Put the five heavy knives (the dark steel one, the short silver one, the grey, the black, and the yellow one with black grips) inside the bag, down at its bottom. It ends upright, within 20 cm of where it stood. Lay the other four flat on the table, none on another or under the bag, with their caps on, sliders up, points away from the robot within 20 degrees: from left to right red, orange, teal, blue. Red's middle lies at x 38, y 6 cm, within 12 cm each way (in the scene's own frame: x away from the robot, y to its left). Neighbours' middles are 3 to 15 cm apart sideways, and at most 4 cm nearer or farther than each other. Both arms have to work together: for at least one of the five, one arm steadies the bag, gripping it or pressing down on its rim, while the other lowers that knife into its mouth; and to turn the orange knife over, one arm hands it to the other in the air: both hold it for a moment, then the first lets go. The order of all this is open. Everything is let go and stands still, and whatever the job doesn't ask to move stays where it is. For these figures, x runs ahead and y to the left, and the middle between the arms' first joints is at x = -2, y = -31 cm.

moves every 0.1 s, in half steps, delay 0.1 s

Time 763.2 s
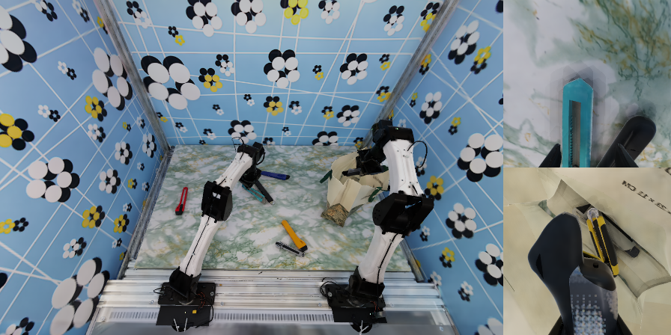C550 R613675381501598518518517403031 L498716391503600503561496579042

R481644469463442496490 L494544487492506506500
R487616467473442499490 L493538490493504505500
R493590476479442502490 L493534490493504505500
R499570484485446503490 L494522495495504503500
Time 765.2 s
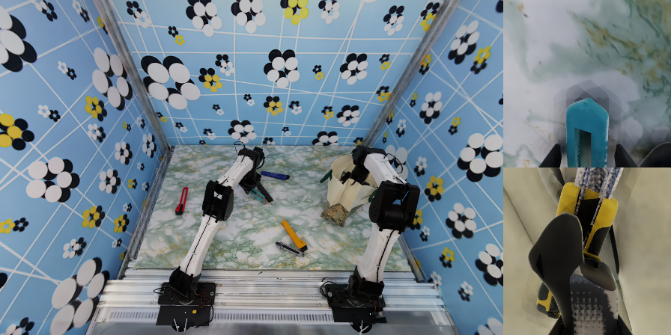C550 R610705374499600495569497427031 L498722390501600499564500577042

R498518489492502503511 L499506498
R498514489492502503508 L499506498
R498496494 L499506498
R498490497 L499506498
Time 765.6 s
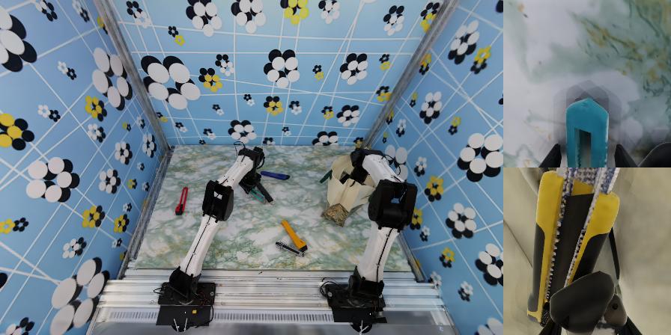C550 R610709373498600491569494427042 L498722390501600499564500577042

R499490498 L499506498
R499490498 L499506498498498501470
R499490498 L499506498498498501470
R500490500 L497506495498498501484
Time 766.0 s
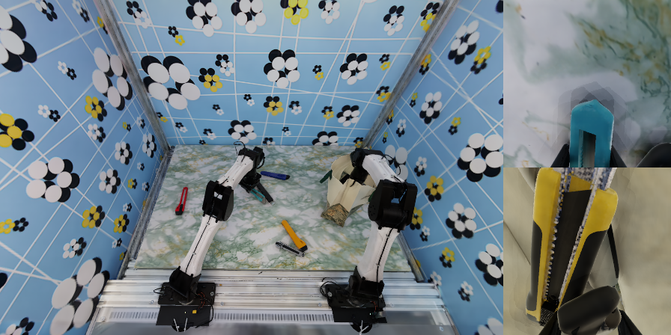C550 R610709372498599490569494427042 L498722390501600500564500577028

R501490502 L498506497498500501486
R501492502 L498506497498500501486
R499492503 L499506496498500501486
R497480507505510497500 L499506496
R498468511507520495500 L498506497
R499440523513538494500 L498506497
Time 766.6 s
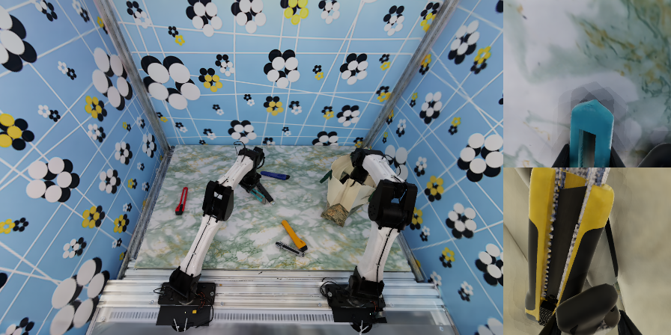C550 R610708372498599490567494426042 L498722390500600499564500577027

R500416536520552491500 L498506497
R507380549530564491500 L498482497502498499490
R514356553536570492500 L498458497507498495490
R518334544544566497500 L487414495513506494490
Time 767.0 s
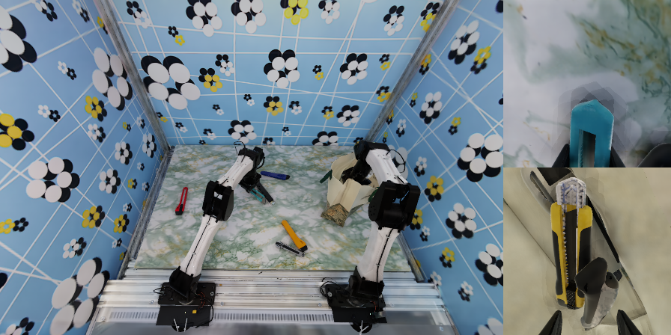C550 R611697378499600499547500412042 L498722390501600500564500577027

R517326529546560500500 L477370494518512490490
R506330498544538501500 L435352493517536489490
R493330483544520501500 L396340496520556486490
R466342460539488493500 L359372492515572490490
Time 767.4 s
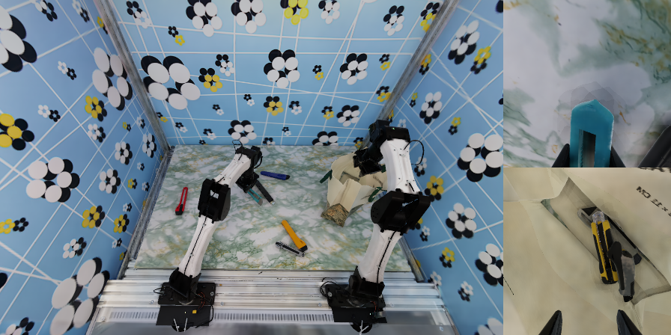C550 R613670383503597522523521405042 L492715387500600498571501570027

R447348451538464484500 L348412490512584492490
R431382441529442475500 L360458489508592494490
R418408437521428471500 L371486489507596495490
R419450431511422466500 L393494496511588495490
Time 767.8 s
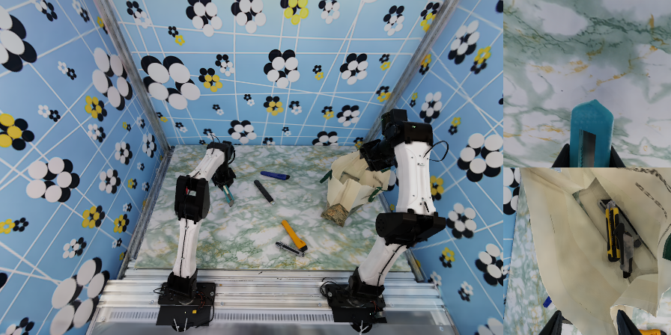C550 R605648373503592539538535414042 L465710382500600493590503543027

R422482432503422462500 L409488504517578493490
R425512433495420460500 L434472516523564494490
R427522439496420462500 L453462523525550495490
R432534442494420463500 L476450529527534496490
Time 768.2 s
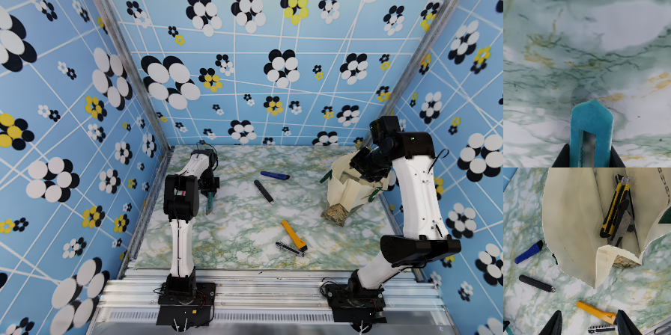C550 R591645358500592538573526437042 L449718378499599487599502510027

R431542445495422465500 L491444526525520498490
R430552454496420469500 L498440526524512496490
R430558461497420471500 L501438523522506497490
R427566467498420475500 L502440521521504495490
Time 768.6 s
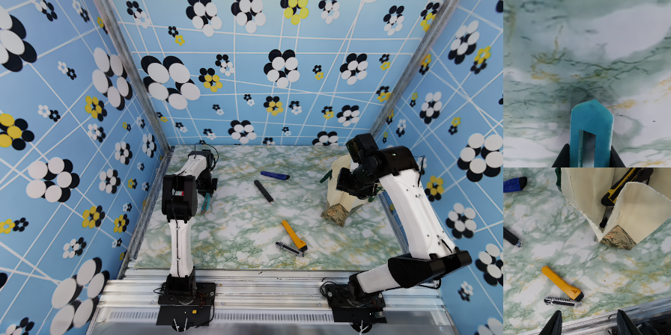C550 R579654344500596528595509471042 L447719379499599489600501499027

R425572471499420477500 L502438521521502495490
R423580472499420481505 L502444518519500496490
R422582474499420484505 L502456513515498497490
R420586475499418488500 L502476506508498497490
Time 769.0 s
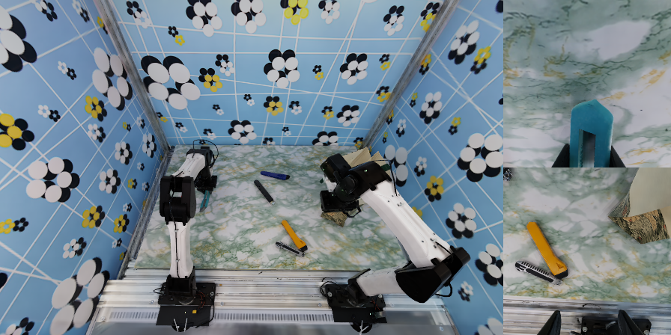C550 R568668334501598518599497512045 L447713381499600496600501498027

R417590477497418492500 L501496502
R414596474497418495500 L500504500
R410600471494418499500 L502506499
R409604470491418501500 L502506499
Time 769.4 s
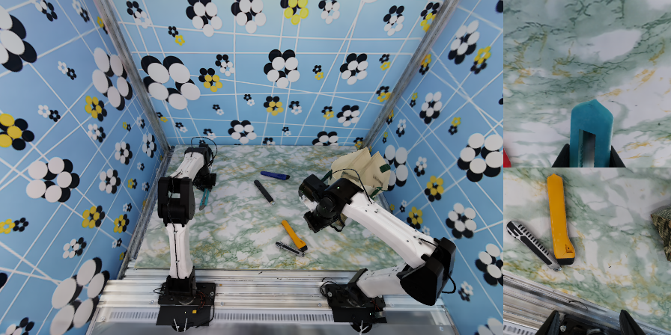C550 R558683325503599510585492552046 L446711382499600499600501498027

R409608470488420501500 L502506499
R417596474489430505500 L502506499
R424584477490438507500 L502506499
R438564484494450509500 L502504499
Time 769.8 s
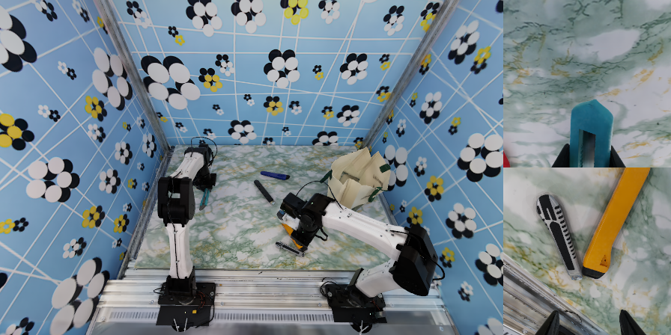C550 R548699318504600502560496580046 L447711382500600499600500498027

R446550488496460508500 L502504499
R459534494498474508500 L502504499
R470522499500484507500 L500504500
R480514499499490506500 L500504500
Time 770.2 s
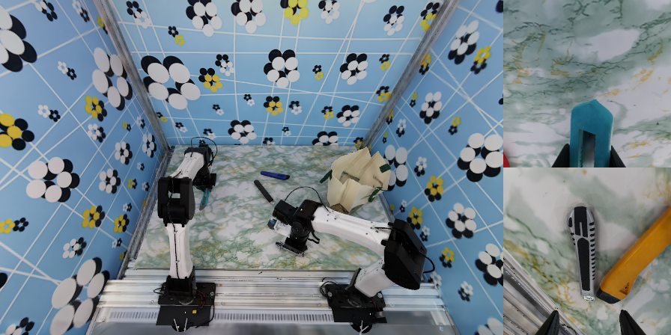C550 R542705316502600500546499589046 L447711382500600499600500498027

R483512500499492503500 L500504500
R484512498499492503500 L500504500
R484512498499494503500 L500504500
R487510499 L500504500
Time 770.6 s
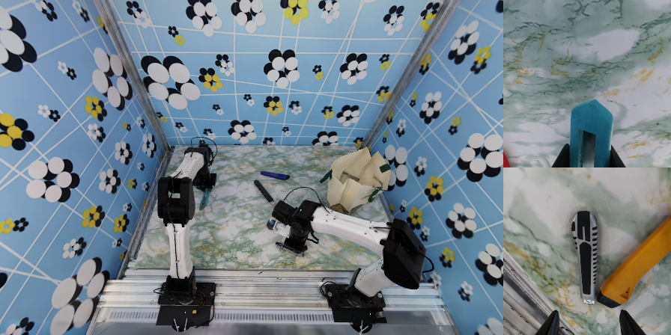C550 R541706316502600500544499590046 L447711382500600499600500498027

R492508498 L500504500
R497504499
hold
hold
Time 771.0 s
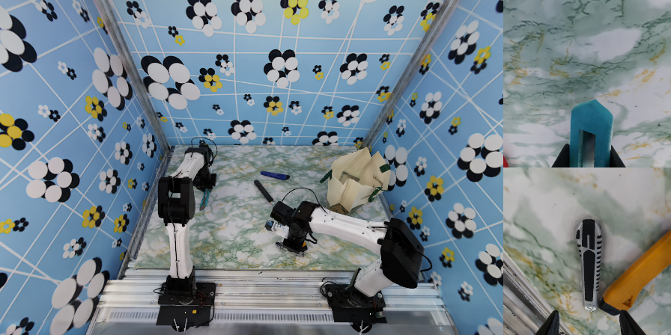C550 R540707316500600500542500591046 L447712382500600498600500498027

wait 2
R502520499 L500514500
R502540499 L498532501
R500560500 L498550501
R495568503 L497564499
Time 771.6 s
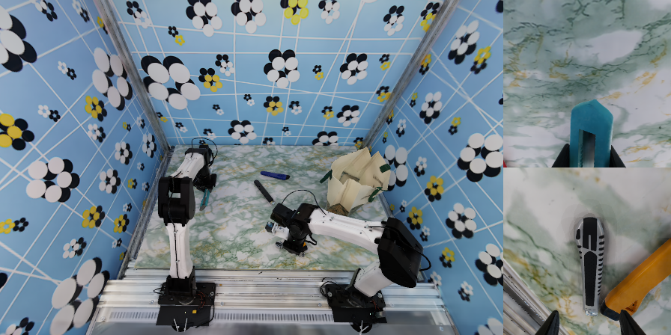C550 R541711315502600499542500591046 L447713382500600499600500498027

R490560510 L498556501
R486550512505502507500 L499542506
R485532513506502508500 L498522508
R486522512505502507500 L499512506
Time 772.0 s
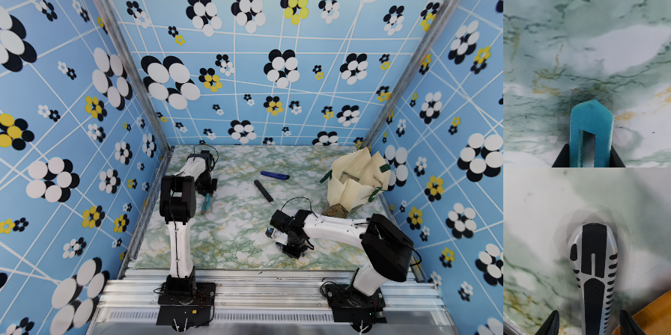C550 R542721315503600498542501591046 L447721381500600497600500498027

R488510511503502505500 L498508501
R491508508 L499510498
R491508508 L498508497500500500514
R491508508 L498508497500500500514
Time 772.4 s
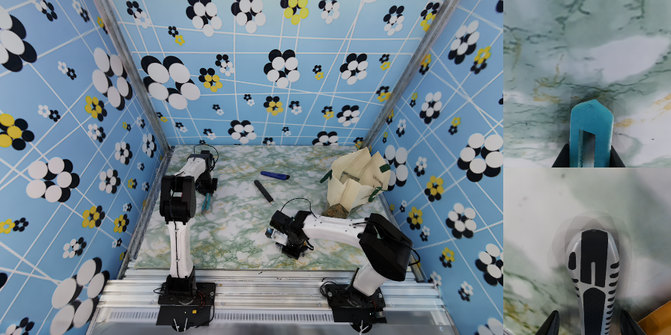C550 R542722315503600498542500591046 L447721382500600499600500498028

R491508508 L498506497500500500511
R491508508
R491508508
R491508508 L498502497
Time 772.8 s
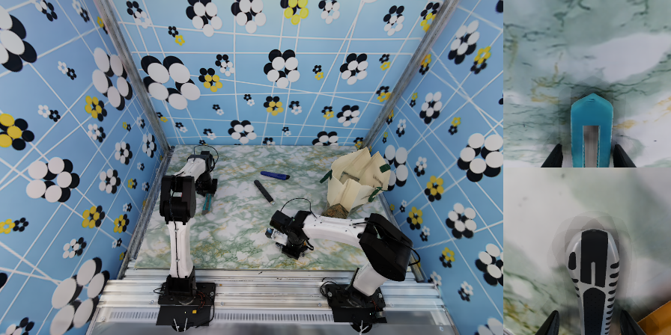C550 R542722315503600498542500591046 L447722382500600498600500499039

R491508508502502503463 L498478497
R491508508502502503463 L498454497
R493508505501502504481 L499418498
R493506505501502504490 L498384501
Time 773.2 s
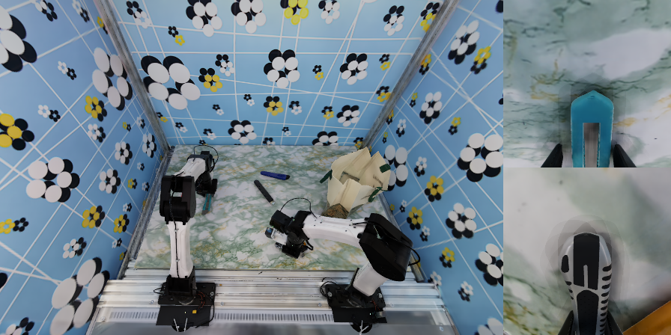C550 R541722316502600499542500591021 L447721381500600497600500499039

R495506503499502503490 L498380504
R495506503499502503490 L498390497
R493484505 L498420489
R495462503 L498442487
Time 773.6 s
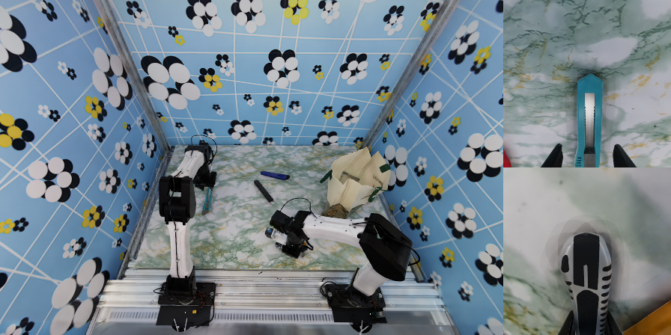C550 R541722316502600499542500591021 L447710383500600498600500499039

R494420509502506503490 L498454489
R496378515505510507490 L499456496
R509344530510528510490 L498456501507502500500
R526328538513544513490 L499456503508502502500
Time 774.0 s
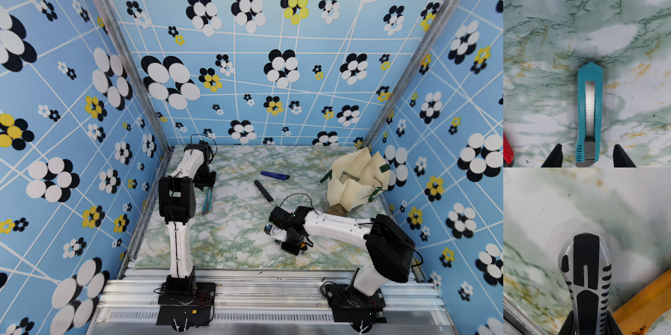C550 R539713317500600500543500590021 L446708381500600495600500499039

R550336548512562511490 L499460506510502500500
R563348554511572509490 L498470504507500500500
R568362558512578511490 L499488503
R569368559513582513490
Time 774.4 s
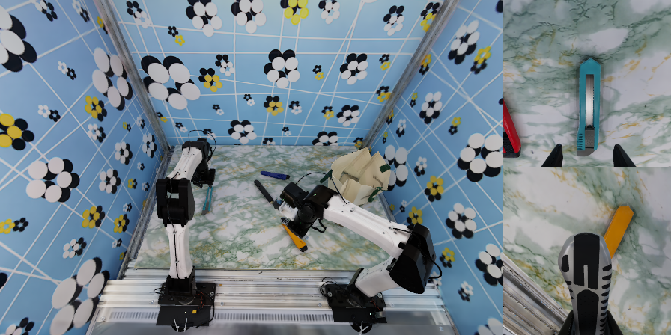C550 R543689326492599508567499575021 L446702382500600499600500499039

R572374563516582516490 L500510500
R573376564517582518490 L500510500
R577382566516582520490 L500510500
R577384566516582520490 L500510500
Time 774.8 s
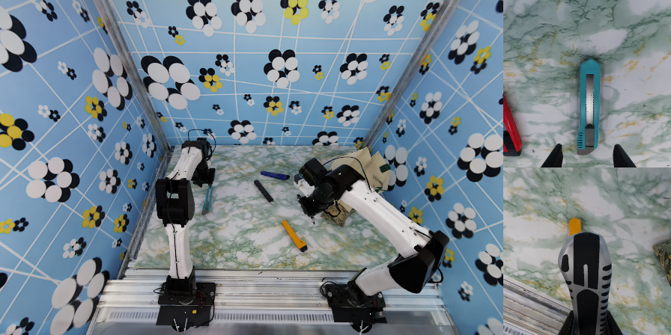C550 R553671338489598517590503543021 L446702382500600500600500499039

R578394568516582523490 L500510500
R578406568513580523490 L500508500
R581418569512580525490 L500508500
R582420570511580527490 L500508500
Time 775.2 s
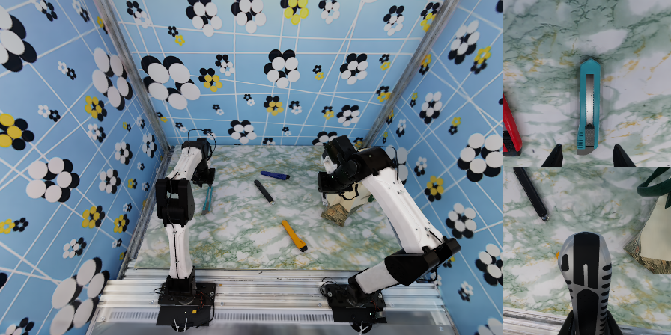C550 R565655350488595530599511503021 L446702382500600500600500499039

R586426570513580530490 L500508500
R589430570513578530490 L500508500
R595446568513578530490 L500508500
R599454571512578528490 L500508500
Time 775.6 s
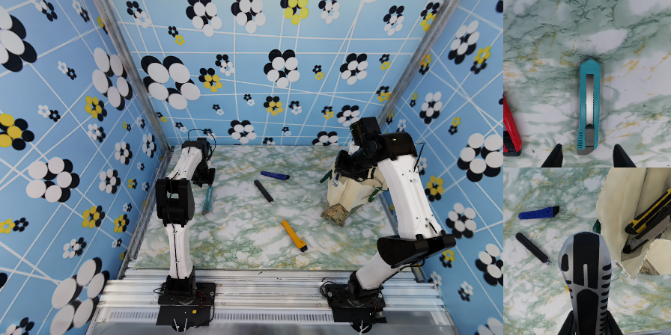C550 R579645362490591540590525465021 L446702382500600499600500499039

R606474571508580526490 L500506500
R612488572507582524490
R613518566501578519490
R612538562496576515490
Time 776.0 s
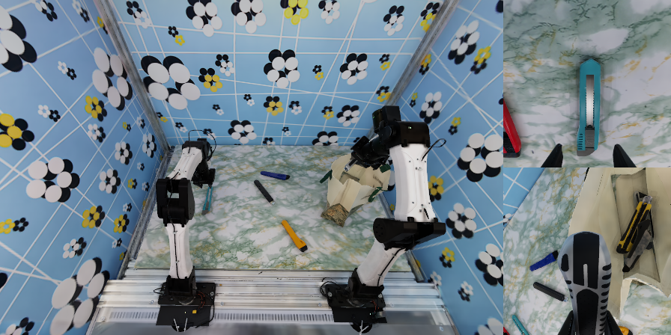C550 R596644374496590543566535434021 L446703382500600499600500499039

R598544552495566511490
R588542547498558504490
R570526535503546501490
R559512530507536495490
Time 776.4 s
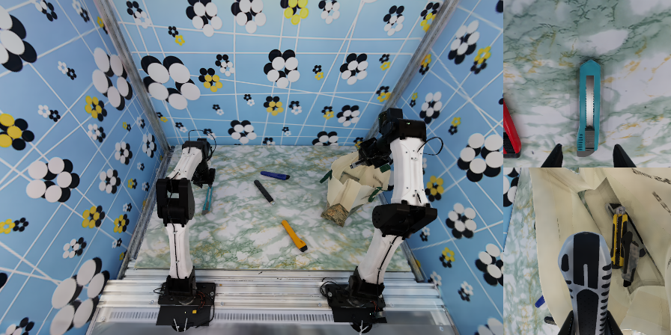C550 R609655381502594535541531414021 L446703382500600499600500499039

R543500521508526494490
R533496516508518494490
R525492512508512494490
R524490510507510493490
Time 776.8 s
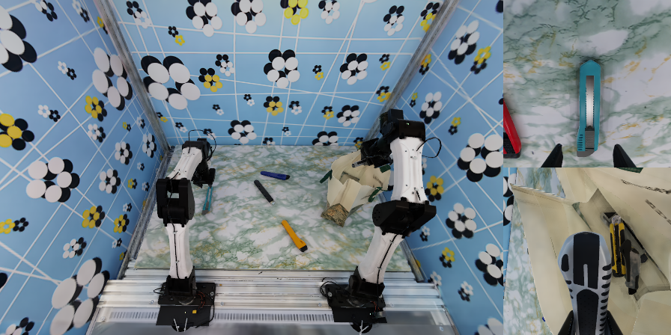C550 R613657383504594535532531411021 L446703382500600499600500499039

R523486509507510493490
R523486509507510493490
R520486508508508494490
R516486509507504495490
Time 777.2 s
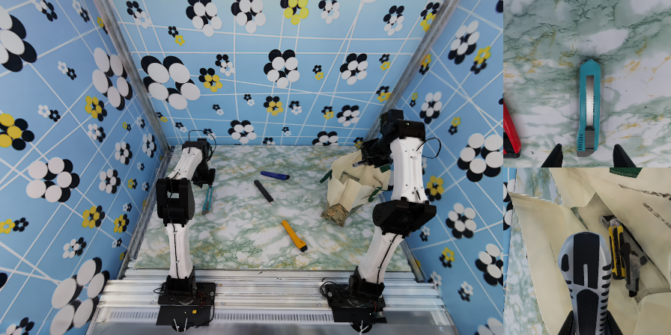C550 R614657383506593535530531410021 L446703382500600499600500499039

R509490506505502497490
R502492503
hold
hold
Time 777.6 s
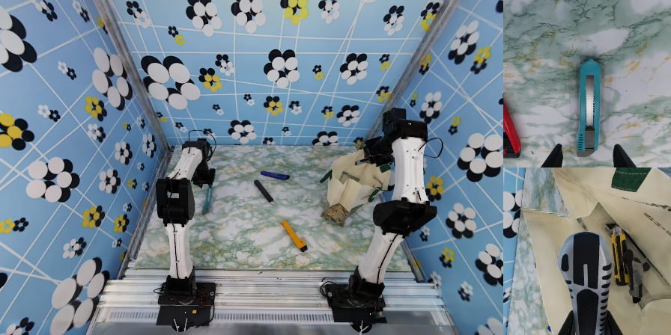C550 R616656384509592537529533410021 L446703382500600499600500499039

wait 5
R496522498494500502490
R494544499488500503490
R491584497477500506490
R488606496470500506490
R481626494465496509490
